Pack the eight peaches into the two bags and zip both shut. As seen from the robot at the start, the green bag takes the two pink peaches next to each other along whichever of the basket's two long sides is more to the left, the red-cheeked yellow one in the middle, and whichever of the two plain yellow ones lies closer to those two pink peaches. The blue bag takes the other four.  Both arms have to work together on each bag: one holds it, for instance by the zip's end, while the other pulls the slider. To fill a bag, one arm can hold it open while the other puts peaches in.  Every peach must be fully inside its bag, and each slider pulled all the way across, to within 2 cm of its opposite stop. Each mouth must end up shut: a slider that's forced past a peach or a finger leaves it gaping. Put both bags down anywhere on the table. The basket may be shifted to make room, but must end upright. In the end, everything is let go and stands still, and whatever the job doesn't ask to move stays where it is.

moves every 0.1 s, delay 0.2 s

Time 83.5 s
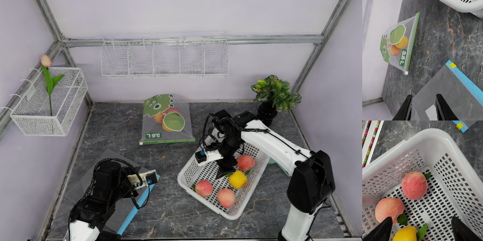C550 R530686341464590477463509593081 L463682336534563570528564429028

R505504489496498496500 L488514469471470506500
R505503491497498497500 L486512470475469509500
R504502494497499498500 L485510471483469513500
R503502496 L483507473489469515500
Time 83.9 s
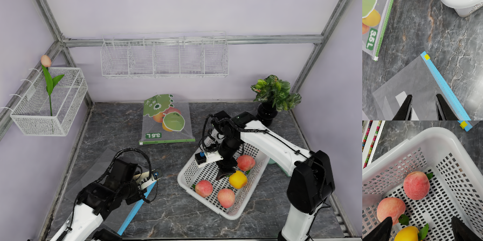C550 R531686340466591476462510592081 L465687328522584550543538418028

R501501498 L482505475496470517500
R501501500 L480501478501470518500
L481499481508471518500
L480498483512472518500
